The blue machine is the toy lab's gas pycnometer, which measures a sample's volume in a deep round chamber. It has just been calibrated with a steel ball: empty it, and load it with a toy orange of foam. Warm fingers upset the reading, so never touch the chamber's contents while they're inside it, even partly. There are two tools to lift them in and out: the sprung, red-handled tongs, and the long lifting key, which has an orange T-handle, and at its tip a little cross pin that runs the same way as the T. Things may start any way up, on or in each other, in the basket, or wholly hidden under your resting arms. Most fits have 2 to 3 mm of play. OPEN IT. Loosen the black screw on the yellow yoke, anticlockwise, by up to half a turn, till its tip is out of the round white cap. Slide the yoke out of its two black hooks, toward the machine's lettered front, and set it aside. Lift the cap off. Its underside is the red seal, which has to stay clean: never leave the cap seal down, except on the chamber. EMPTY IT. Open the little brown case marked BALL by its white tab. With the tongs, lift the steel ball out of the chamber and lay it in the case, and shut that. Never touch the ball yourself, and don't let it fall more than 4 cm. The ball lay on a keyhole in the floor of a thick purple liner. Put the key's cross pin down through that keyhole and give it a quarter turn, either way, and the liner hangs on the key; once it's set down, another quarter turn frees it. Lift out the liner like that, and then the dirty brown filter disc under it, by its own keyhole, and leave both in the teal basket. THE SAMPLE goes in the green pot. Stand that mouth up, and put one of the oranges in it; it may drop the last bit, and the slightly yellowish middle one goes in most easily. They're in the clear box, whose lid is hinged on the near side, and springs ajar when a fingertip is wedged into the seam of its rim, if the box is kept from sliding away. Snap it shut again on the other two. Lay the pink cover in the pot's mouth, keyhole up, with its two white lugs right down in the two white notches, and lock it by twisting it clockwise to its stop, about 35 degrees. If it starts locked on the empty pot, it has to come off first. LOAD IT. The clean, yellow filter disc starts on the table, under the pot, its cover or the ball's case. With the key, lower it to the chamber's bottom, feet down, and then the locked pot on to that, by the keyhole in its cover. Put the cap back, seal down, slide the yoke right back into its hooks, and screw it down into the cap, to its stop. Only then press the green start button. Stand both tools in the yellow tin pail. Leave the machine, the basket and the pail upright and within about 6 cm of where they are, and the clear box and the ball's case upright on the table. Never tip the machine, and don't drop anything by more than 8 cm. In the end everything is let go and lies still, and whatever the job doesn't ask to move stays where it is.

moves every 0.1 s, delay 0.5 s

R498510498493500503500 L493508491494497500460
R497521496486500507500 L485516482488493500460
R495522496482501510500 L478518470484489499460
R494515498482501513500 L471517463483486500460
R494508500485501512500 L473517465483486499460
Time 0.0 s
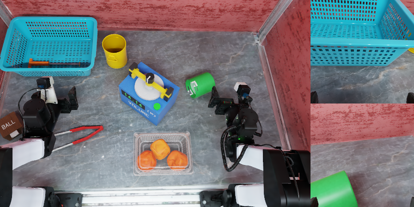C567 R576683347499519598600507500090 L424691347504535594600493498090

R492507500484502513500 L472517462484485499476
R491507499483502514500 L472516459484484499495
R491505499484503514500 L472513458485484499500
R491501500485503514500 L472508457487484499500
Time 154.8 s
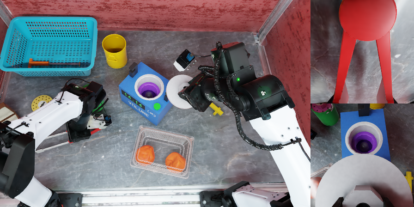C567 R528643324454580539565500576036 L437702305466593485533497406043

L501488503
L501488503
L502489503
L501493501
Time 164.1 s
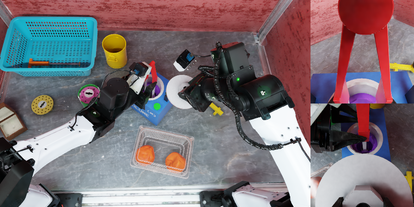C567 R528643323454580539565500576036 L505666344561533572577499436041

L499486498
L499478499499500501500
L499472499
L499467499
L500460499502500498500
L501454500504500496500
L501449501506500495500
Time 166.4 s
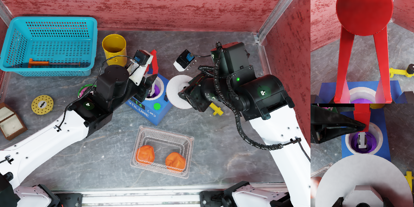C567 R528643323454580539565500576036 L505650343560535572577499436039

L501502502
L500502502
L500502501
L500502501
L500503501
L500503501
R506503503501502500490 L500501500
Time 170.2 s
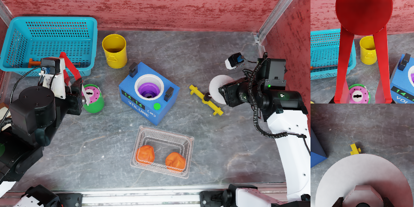C567 R567664337477580555592500538036 L449636325510540591599500489039

L459522494499487502500
L459521495500487501500
L463520496500489501500
L463521496500489502500
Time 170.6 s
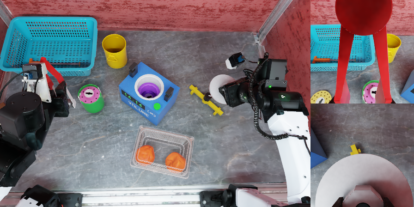C567 R567663337477580556592500538036 L436641324496541591600500504039

L464521497500491502500
L466521497499491502500
L464521495499491502500
L465521495499491502500
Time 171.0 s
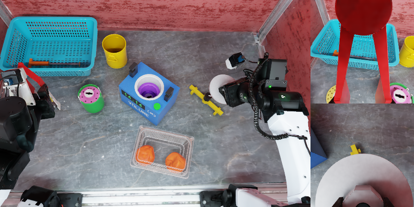C567 R567663337477580556593500538036 L422645323481539590598499521039

L467521494499492503500
L464522493499491503500
L464522492500491503500
L466521492500492502500
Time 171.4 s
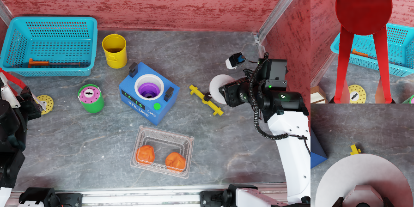C567 R567663337477580556593500538036 L409648322469538587594498534040

L467520491500492503500
L470518492500493503500
L473518492500494503500
L480517494499496502500
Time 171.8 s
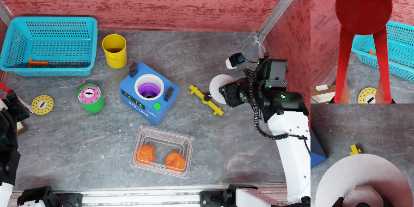C567 R567663337477580556593500538036 L396653320457537583588498547040

L486518495499497502500
L490519497
L492521496498498501500
L493520495498498501500
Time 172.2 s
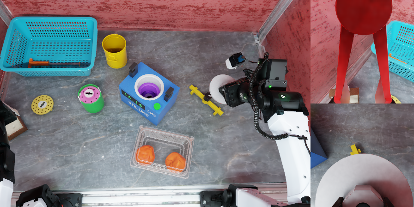C567 R567663337477580556593500538036 L385656317447534578582498557040

L494518496
L495515496
L498517496497500501500
L501518497497501501500
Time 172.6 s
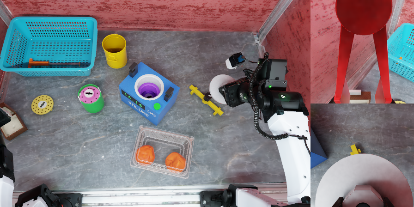C567 R567663337477580556593500538036 L380659316444533576580498560040

L501522496496500500500
L501520496496500500500
L501517497496501500500
L501514497496501500500
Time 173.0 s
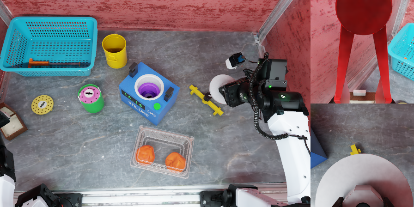C567 R567663337477580556593500538036 L378661316442532575579498562040

L502514497496501500500
L501514496496501501500
L501514496496500501500
L501512497497500500500
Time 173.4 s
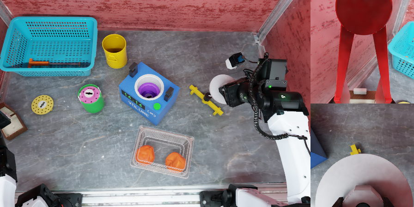C567 R567663337477580556593500538036 L378663316442532575579498562040

L501506498
hold
hold
hold
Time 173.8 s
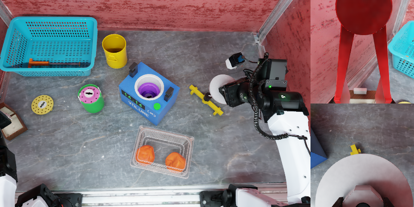C567 R567663337477580556593500538036 L378664315442533575579499562040

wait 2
L499501500501500501490
L499503500
L499508501502500501490
L499511501
L499515501
L499517502
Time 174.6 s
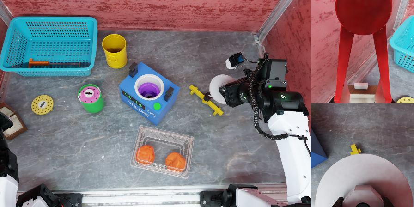C567 R567664337477580556593500538036 L379666315442534574579500561039

L499515502501500501490
L499511502501500500490
L499505502
L499502502501500501490
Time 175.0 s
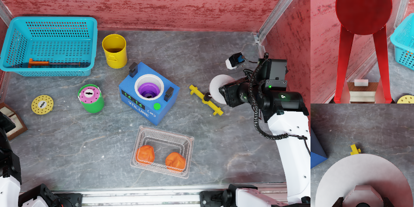C567 R567664337477580556593500538036 L379671314442534574579500561039

L499501502
hold
hold
hold
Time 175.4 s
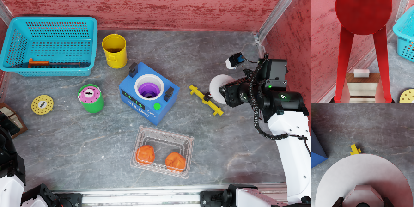C567 R567664337477580556593500538036 L379676314442534574579500561039

L499501501499500500514
L500501500499500499505
L500501500
L500503500499500499495
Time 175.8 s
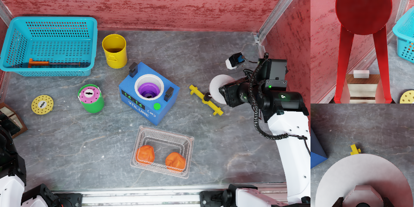C567 R567664337477580556593500538036 L379676314442533575579500561039

L500503500
L500502500
hold
L501501499498500498500
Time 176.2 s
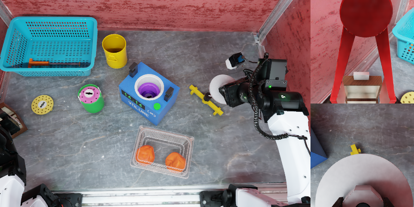C567 R567664337477580556593500538036 L379676314442533575579500561046

L502501498497500498500
L502493497496500498500
L501483498497500498500
L500473499500500499500
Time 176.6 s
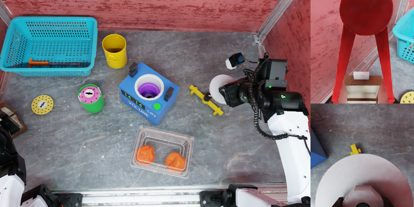C567 R567664337477580556593500538036 L379676314442533575579500561046

L501470500
L501477499500500500500
L500482499501500500500
L500492499
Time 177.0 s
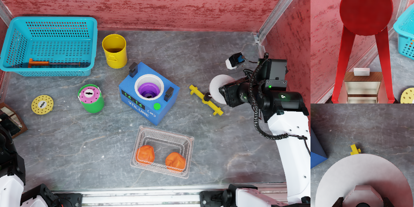C567 R567664337477580556593500538036 L379675314443536574579501561046

L501497499
L500497499
L500496500
L500495500
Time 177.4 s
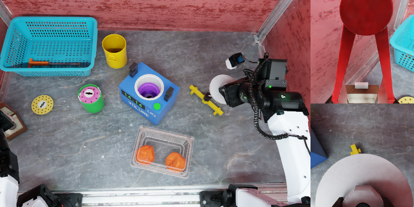C567 R567664337477580556593500538036 L378665315442533574579500561046

L500495500
L500495500
L500496500
L500498500
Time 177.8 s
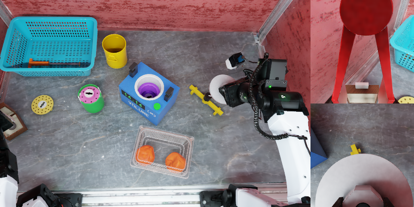C567 R567664337477580556593500538036 L379666314442534574579500561046

hold
hold
hold
L509503498495501498500
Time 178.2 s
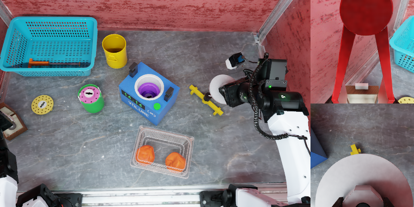C567 R567664337477580556593500538036 L379665314442534574579500561046

L517506497491502496500
L532496503489506495494
L543487509489508496495
L548479518492511497500
L546478523494511498500
L536486523494509498500
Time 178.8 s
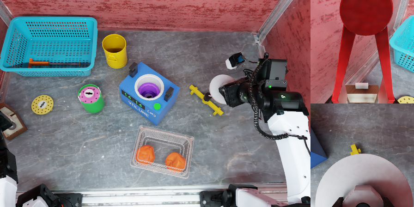C567 R567664337477580556593500538036 L380664314444536574580501560046

L530492524494507499500
L527495523495506499500
L518500515496503500500
L518495516498504500500
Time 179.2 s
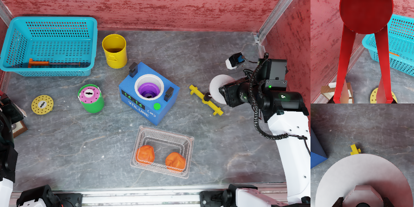C567 R567664337477580556593500538036 L397653321458539582589501546042

L520494520498505501500
L528492528498507500500
L521496520499505500500
L520496520499505500500
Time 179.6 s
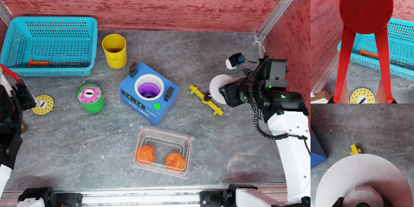C567 R567664337477580556593500538036 L408649331468544584594501535042

L522496522499506501500
L529493530499508500500
L533493532499510500500
L534493532500510500500
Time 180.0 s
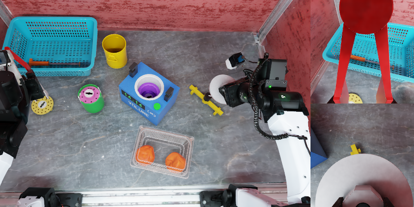C567 R567664337477580556593500538036 L415646338475545586596501527042

L535493532500511500500
L536494532500511501500
L536494533500512501500
L536494532501512501500
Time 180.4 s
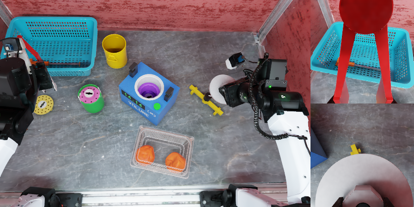C567 R567664337477580556593500538036 L423644347482546587598501520042

L537495533501512501500
L538495533501512501500
L538495533501512501500
L538497533501512501500
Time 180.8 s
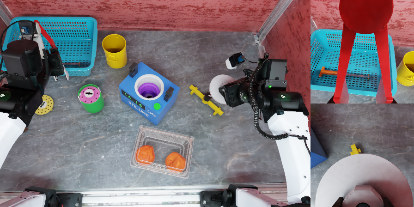C567 R567664337477580556593500538036 L431641356490546588599500511042

L539500533501512501500
L539503532500512501500
L539506532500512501500
L539507532500512502500
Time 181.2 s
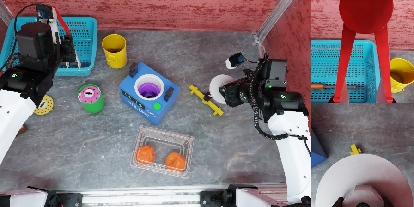C567 R567664337477580556593500538036 L442638368501545589600500499042

L539509531500512502500
L538512529500511502500
L534515524499511502500
L530516520499509502500
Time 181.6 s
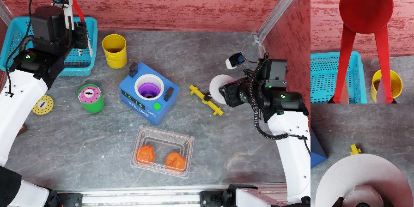C567 R567664337477580556593500538036 L451637377509544589600499490042

L526515516499508502500
L523514513499507502500
L519513509499506502500
L517514508499505502500
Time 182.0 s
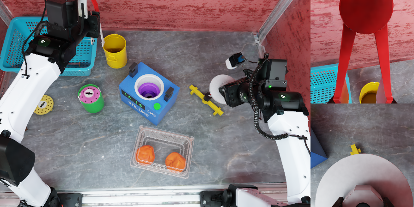C567 R567664337477580556593500538036 L460637387518543589598499481042

L515514507499505502500
L516515508499505502500
L516514508499505502500
L516514508499504502500
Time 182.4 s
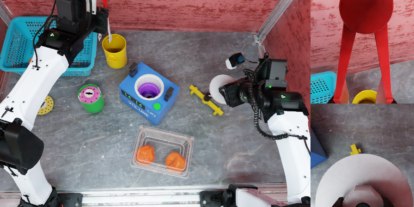C567 R567664337477580556593500538036 L465638392523542588597499476042

L516513508499504502500
L514513505499504502500
L512514503498503502500
L510514502498503502500
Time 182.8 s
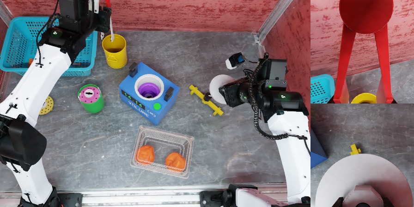C567 R567664337477580556593500538036 L467639393524542587596499474042

L510514502498502502500
L510514502498502502500
L509514502498502502500
L508513501498502502500
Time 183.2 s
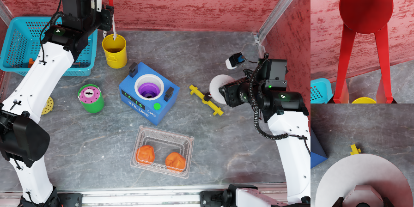C567 R567664337477580556593500538036 L468639395526541587596499472042

L504508501
L501502500
hold
hold
hold
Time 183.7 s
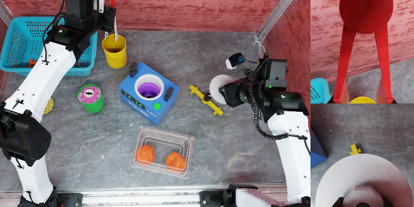C567 R567664337477580556593500538036 L470642395527543586596500471042

L499502501
L499505502
L499514503
L498523505
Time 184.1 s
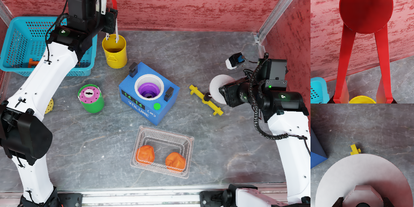C567 R567664337477580556593500538036 L471643395527544586595500470042

L497535505498499500500
L497540505496499501500
L497539507495499501500
L497539507495499501500
L497540507494499501500
L497541506493499502500
L498541506493499502500
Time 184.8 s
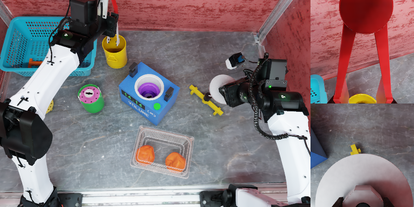C567 R567664337477580556593500538036 L471650396527546585595500470042

L498540506492499502500
L497537506493499502500
L497533506493499502500
L497524506494499501500
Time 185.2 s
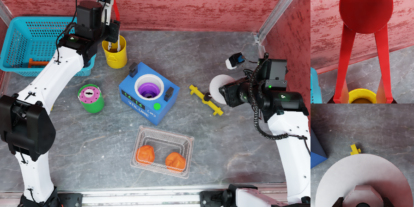C567 R567664337477580556593500538036 L472661397526551582595500469042

L497517506495499501500
L497510505497499501500
L497508503
L496507502
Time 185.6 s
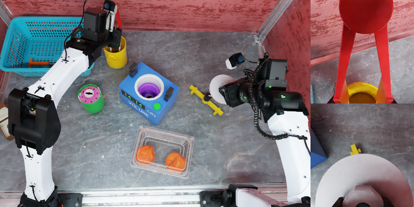C567 R567664337477580556593500538036 L472673399525558577595500469042

L495506502
L495504502
L495503501
L495503501499499500520
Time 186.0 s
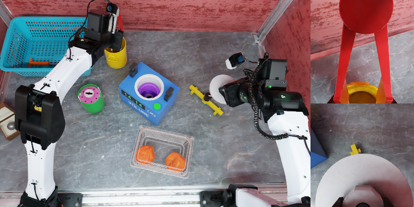C567 R567664337477580556593500538036 L473677400524561576595500469042

L496503501499499500520
L498503500499499500511
L498503500
L498503500
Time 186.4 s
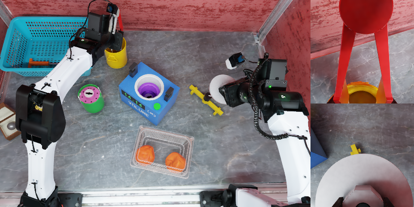C567 R567664337477580556593500538036 L473677400524561575595500469042

L498503500
L497499495
L496494491
L493486481
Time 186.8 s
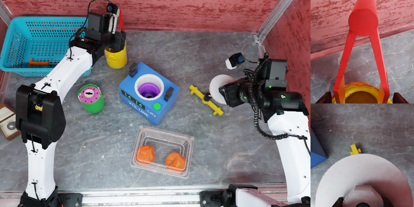C567 R567664337477580556593500538036 L473677400524561575595500469061

L490478472
L489468472
L492459478504500498500
L495465486505500498500
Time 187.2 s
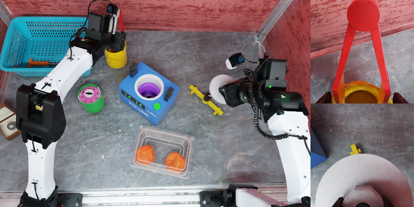C567 R567664337477580556593500538036 L473678400524562575595500469061

L496479490
L496491492
L496493493
L497491494
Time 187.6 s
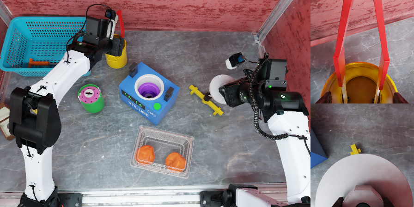C567 R567664337477580556593500538036 L470676393524564573595500469061

L498488496
L499486498
L499490499
L500497499
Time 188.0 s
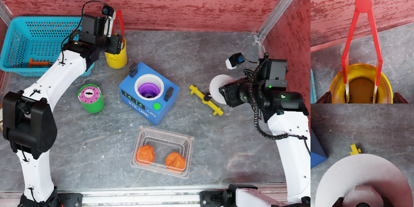C567 R567664337477580556593500538036 L470674392524563574595500469061

L500503500
L500505500
L501503501
L501502501
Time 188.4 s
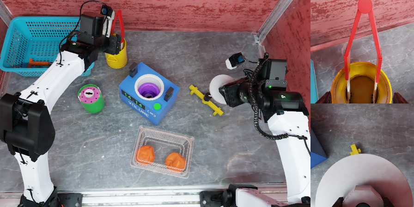C567 R567664337477580556593500538036 L469670391524562575595500469061

L501502501
L501502501
L501501501
L500502501
